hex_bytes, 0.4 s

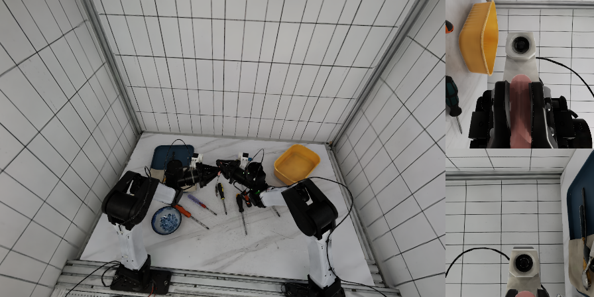R -5 696 540, -80 2 60, 0 100 -3, 13. L -9 695 498, 95 2 31, 1 -100 2, 11. Camera 857, 1 74 67, 100 -2 0

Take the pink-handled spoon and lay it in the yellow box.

8137F28037F2802803FFF80981B8067F57FD7FBAB3
